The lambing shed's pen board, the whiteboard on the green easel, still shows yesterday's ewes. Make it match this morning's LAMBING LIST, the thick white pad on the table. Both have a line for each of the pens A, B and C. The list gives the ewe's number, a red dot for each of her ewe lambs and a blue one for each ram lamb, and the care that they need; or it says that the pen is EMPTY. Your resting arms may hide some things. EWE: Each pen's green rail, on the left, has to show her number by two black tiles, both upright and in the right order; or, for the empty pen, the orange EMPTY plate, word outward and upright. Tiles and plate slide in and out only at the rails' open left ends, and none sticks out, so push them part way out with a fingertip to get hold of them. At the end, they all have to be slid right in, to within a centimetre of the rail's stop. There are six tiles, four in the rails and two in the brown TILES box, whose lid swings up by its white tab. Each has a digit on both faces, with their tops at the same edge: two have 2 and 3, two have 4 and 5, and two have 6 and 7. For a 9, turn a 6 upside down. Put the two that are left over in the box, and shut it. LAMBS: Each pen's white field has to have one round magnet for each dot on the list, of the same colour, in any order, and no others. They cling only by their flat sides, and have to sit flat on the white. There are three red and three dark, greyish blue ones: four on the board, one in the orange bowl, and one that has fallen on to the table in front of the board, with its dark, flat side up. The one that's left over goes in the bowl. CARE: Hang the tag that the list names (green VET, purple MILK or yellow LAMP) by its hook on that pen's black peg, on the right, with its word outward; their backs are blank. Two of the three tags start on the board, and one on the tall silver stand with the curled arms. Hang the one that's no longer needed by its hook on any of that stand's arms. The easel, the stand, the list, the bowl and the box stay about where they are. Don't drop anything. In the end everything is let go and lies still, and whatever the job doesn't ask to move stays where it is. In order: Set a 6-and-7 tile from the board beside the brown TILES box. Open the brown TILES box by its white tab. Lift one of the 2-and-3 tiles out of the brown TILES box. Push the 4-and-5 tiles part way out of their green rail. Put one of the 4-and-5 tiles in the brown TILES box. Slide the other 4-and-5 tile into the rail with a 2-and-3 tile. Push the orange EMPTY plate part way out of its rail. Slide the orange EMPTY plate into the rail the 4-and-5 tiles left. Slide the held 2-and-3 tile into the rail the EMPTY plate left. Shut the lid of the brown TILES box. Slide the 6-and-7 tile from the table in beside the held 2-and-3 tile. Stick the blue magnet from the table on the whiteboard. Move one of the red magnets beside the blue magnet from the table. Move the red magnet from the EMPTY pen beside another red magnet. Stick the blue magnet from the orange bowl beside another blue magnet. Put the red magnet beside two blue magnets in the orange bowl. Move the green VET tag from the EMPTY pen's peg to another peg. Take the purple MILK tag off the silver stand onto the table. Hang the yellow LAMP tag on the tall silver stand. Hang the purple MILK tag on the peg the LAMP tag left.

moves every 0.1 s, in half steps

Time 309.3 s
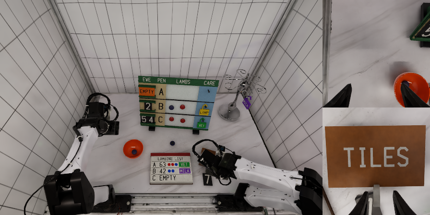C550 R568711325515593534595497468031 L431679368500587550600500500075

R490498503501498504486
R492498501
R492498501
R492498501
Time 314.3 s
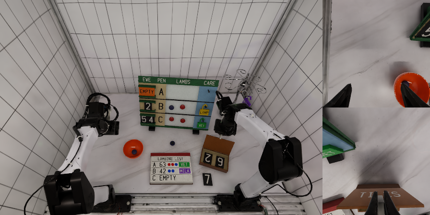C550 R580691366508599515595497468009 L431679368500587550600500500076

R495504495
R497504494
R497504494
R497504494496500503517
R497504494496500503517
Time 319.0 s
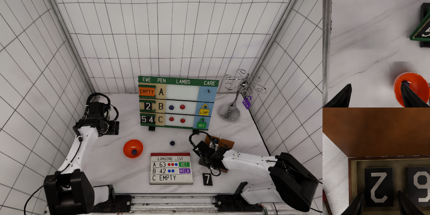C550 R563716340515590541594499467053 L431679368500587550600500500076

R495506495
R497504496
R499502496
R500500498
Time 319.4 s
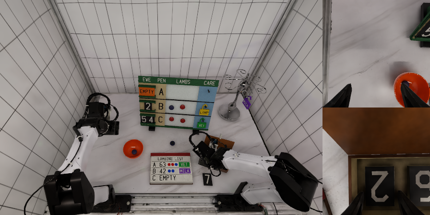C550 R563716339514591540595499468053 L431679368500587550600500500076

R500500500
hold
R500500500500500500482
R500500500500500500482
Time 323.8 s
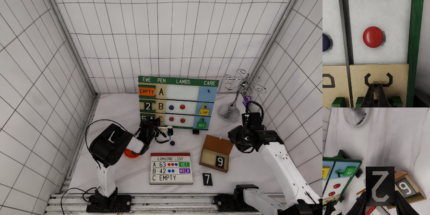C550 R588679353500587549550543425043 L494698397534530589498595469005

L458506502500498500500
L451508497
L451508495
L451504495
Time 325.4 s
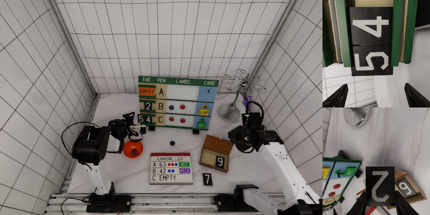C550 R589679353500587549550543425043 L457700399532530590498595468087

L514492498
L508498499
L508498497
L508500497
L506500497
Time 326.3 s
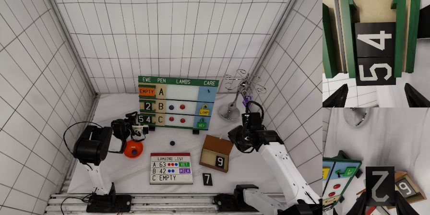C550 R589679353500587549550543425043 L461699400533529590498595470087

L513504506
L494508503
L492508503
L492508503
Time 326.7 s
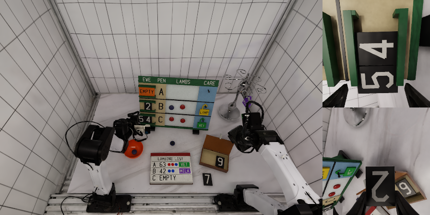C550 R589679353500587549550543425043 L463699400534529590497595470087

L494508503
L496506501
L496504501
hold
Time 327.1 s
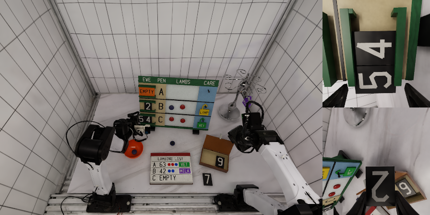C550 R589679353500587549550543425043 L463699400533530590498595469087

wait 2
L497500505
L497498506
L497498505
hold
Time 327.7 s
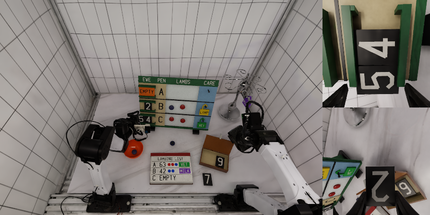C550 R589679353500587549550543425043 L463699401533529590498595470087

L498504498
L498504498
L500504498
L500504498
L500504498
L500504498
L502504498
L502504498
L502504498
L504504497
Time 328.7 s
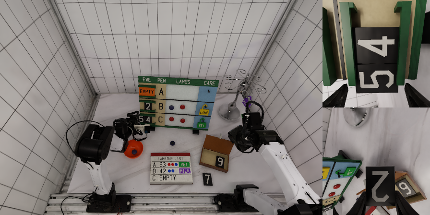C550 R589679353500587549550543425043 L462699401532529590499595469087

hold
hold
L502502498500502500463
L502502500500502500463
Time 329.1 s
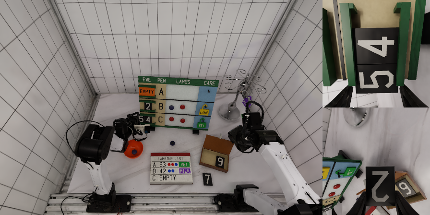C550 R589679353500587549550543425043 L463699401533530590499595469066

L502500500500502500479
L500500500500500500493
L500500500500500500493
L500500500500500500493
R523500519 L474500502
R544498538498502498490 L448500503
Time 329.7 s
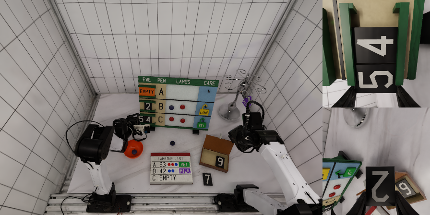C550 R590679354501587549549542424043 L461699401533530590499595469059

R574500567 L415498502
R582500586500494500490 L400494496
R571500577504488501490 L430474475488508500490
R549496564506484501490 L465452454477514497490
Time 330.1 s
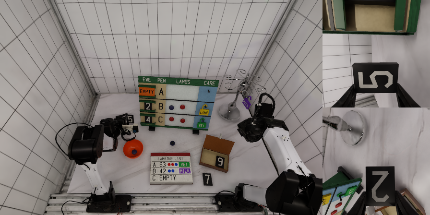C550 R605680364504589546545540420043 L444700400530534589501593464059

R517496538508484501490 L529434435469520496490
R501496524506486501490 L569436426461520495490
R496500513504488501490 L611472414445520499490
R497502508502492502490 L638504404432520503490
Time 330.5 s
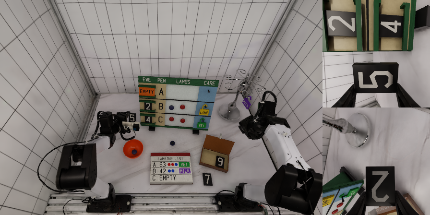C550 R606679367502588548548541423043 L456686391540544580497588453059

R497502508502494502490 L648524401426514508490
R499502508 L640530402425508514490
R499502508 L632530403430504520490
R501502506 L628526406435502523490
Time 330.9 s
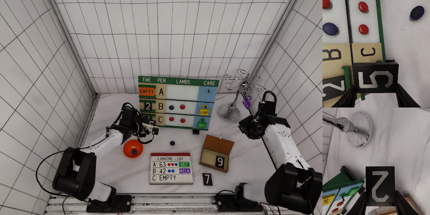C550 R606679368500587549550542424043 L484687378548568556484569429059

R500500502 L625530408439498527490
R500500502 L623534408441498528490
L621530409445496528490
L621524413449496527490
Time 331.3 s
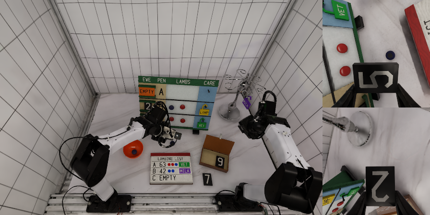C550 R606679368500587549550543424043 L506690367543583534473548417059

L621522413455494526490
L623522412457494528490
L621526415461494526490
L620528419465494525490
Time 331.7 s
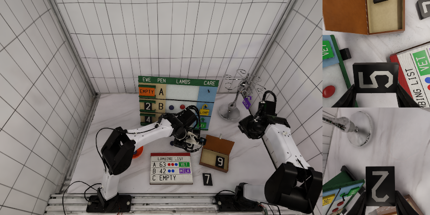C550 R606679368500587549550543425043 L535693354535593513466526410059

L611538426471492522490
L608544433472492518490
L586560452478492515490
L569570470483492510490
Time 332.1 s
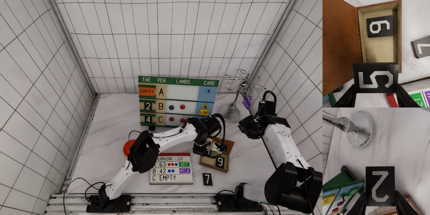C550 R606679368500587549550543425043 L556701346530595504465515407059

L530568482487492510490
L506558487491494507490
L499530490497496505490
L499512492
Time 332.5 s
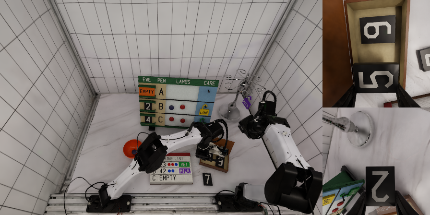C550 R606679368500587549550543425043 L559709345527596501467510406059

L499506492
L497506492
L495506493
L495504493
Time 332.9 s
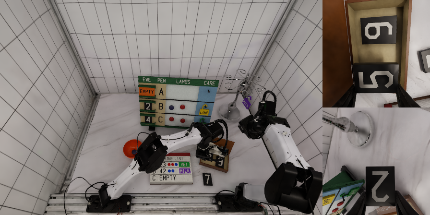C550 R606679368500587549550543425043 L559709345527596501468510406059

L495504493
L499500494
L499496496
L501494496
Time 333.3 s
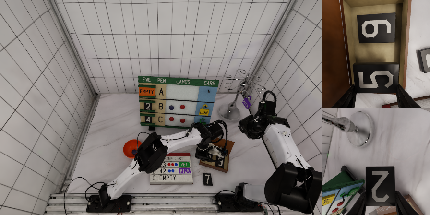C550 R606679368500587549550543424043 L558710345526597501468509406059

L502494498
L500494500
L500494502
L498494502
L498494502
L500494502
L498494502
L498494502
L500494502
L500494502
L500494500
L500494502
L500496500
L500494500
L500494502
L501502504500498498490
L501508508502494498490
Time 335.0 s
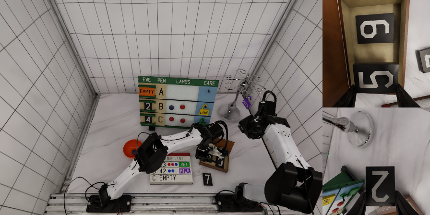C550 R606679368500587549550543424043 L558710344526597501468509406059

L501516508502494498490
L503526506
L503522506
L505514505
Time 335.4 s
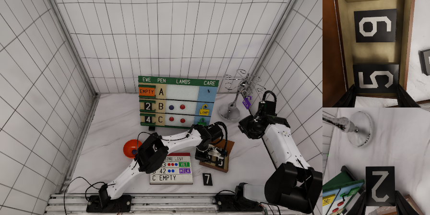C550 R606679368500587549550543424043 L558713344525597501469509405059

L505508505
L503508506
L501508504
L500504502
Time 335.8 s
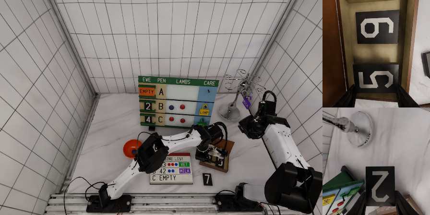C550 R606679368500587549550543424043 L558713345526596502470510405059

hold
hold
hold
hold
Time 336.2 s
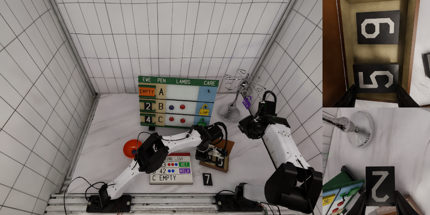C550 R606679368500587549550543424043 L559713345527596502470510405059

L498500500500500500514
L498502500500500500506
hold
hold
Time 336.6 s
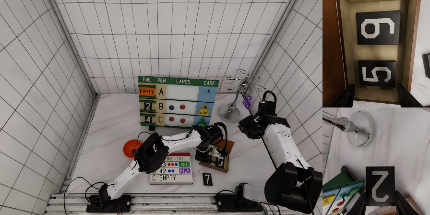C550 R606679368500587549550543424043 L559714345527596502470510405065

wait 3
L494472497
L489444495502502502500
L460424502514500500486
L437410511528498496486
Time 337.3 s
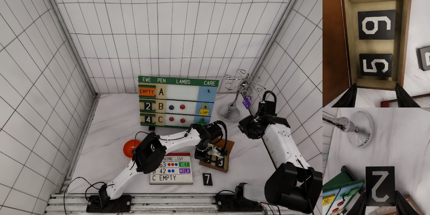C550 R606679368500587549550543424043 L557710345526597503471511405059

L415424530539496493480
L419444554551496487487
L422470581558494484481
L421486602564492483487
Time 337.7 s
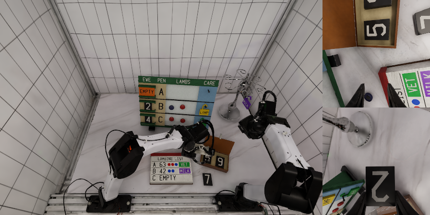C550 R606679368500587549550543424043 L537699347528593524474532409030

L419484614572492480481
L420474620577492475487
L420462624583490472486
L423454628587490470492
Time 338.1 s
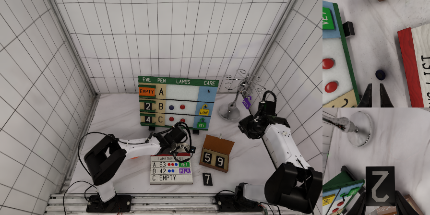C550 R606679368500587549550543424043 L517702360532579552481559422008

L424448626589488472500
L424442624587488474500
L430434621586490476500
L432428620582490479500
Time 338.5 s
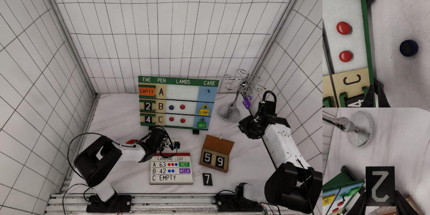C550 R606679368500587549550543424043 L500701375532554578491583445005

L457438615568494483500
L478460604551498487500
L500476587533504491500
L511480577523506493500
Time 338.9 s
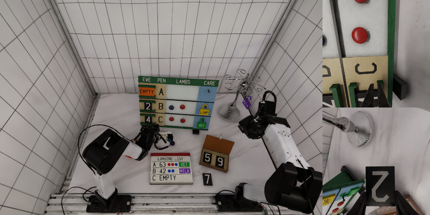C550 R606679368500587549550543424043 L493700387529538588496592461005

L514478569519508491500
L510484559515508494500
L509494539510506497500
L511500525508506497500
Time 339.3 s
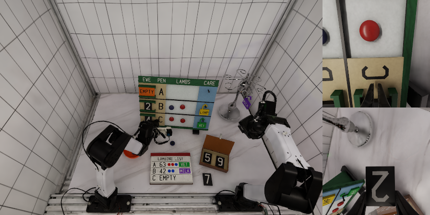C550 R606679368500587549550543424043 L493698395531533589497594466004

L514498516506506497500
L512498516506504497500
L510500517506504497500
L510500517506502497500
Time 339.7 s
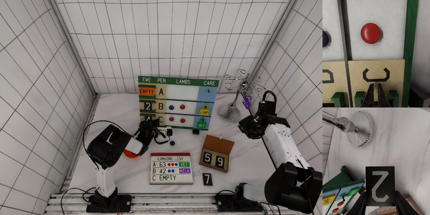C550 R606679368500587549550543424043 L494698395532532589497594467004

L508500513
L503496510
L503494506
L501496504
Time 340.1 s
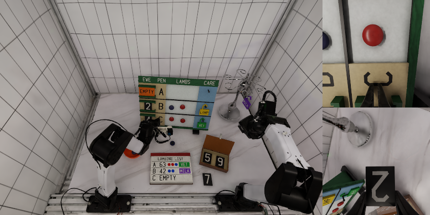C550 R606679368500587549550543424043 L495698397533530590498595469004

hold
L500504498
L498504498
L500504498
L500504498
L500504498
L498504498
L500504498
hold
hold
L498504498
hold
L500504498
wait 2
L484504500
L470504500
L456506500
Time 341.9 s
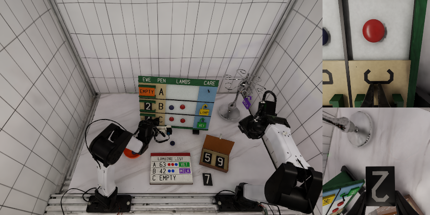C550 R606679368500587549550543424043 L492698398533530590499595468004

L449504497
L449494499
L448486501
L444476504508502497500
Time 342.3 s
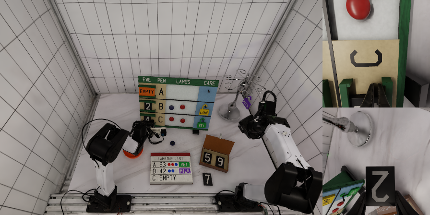C550 R606679368500587549550543424043 L485702397533534588498594465004

L440472504508500499500
L444470506510500499500
L452468505510500499500
L469462482510502497500
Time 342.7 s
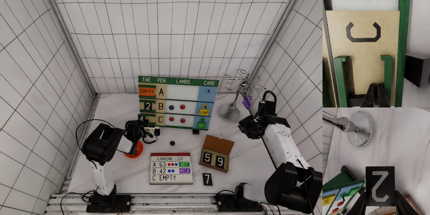C550 R606679368500587549550543424043 L477703398533534588498594465004

L482454460510502497500
L471428466509512491539
L455406484508522485539
L424430506506532485540
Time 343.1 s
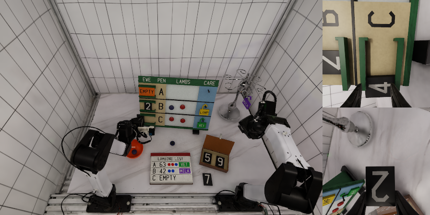C550 R606679368500587549550543424043 L467693395535529589502595469046

L415474512500544488540
L445532512497554492537
L477566509499560492518
L528554498499550494500
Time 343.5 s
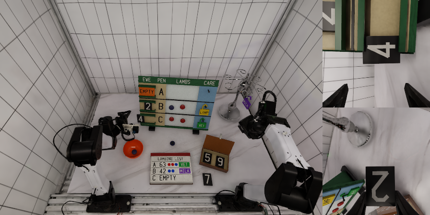C550 R606679368500587549550543424043 L452700399549530582502593464087

L556518494507538495500
L554474497514526498500
L537466503516516498500
L519476503510510499500
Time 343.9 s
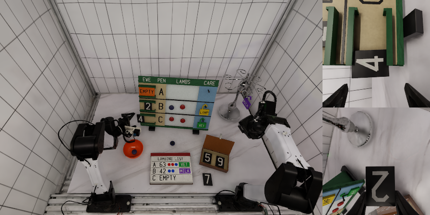C550 R606679368500587549550543424043 L457701399558528577500594466087

L512482502506508499500
L512486500504506499500
L510488501504506499500
L510492499504506499500
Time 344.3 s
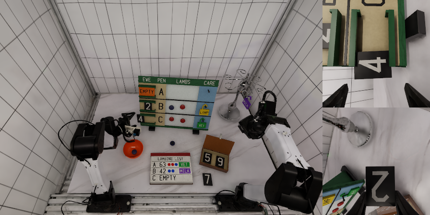C550 R606679368500587549550543424043 L458700399559526576500595467087

L508492501
L523494505
L538498509
L529502508
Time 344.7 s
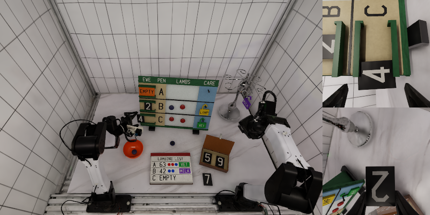C550 R606679368500587549550543424043 L462698399562525574498595470087

L509506509498494500500
L489510508496490499500
L485510508496490499500
L485508508496490499500
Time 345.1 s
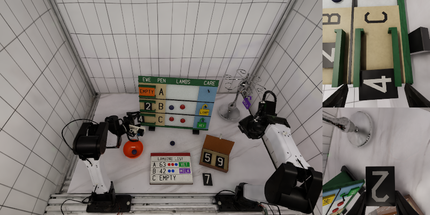C550 R606679368500587549550543424043 L465698399563524574497596470087

L487510506496490499500
L489508506496492499500
L492506503
L494504501
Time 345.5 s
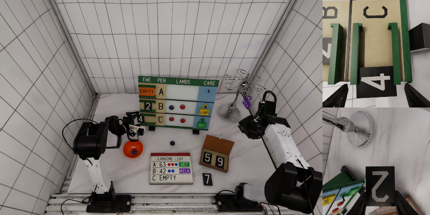C550 R606679368500587549550543424043 L464699400561525575499595469087

L496502501
hold
hold
L498502498500500500464
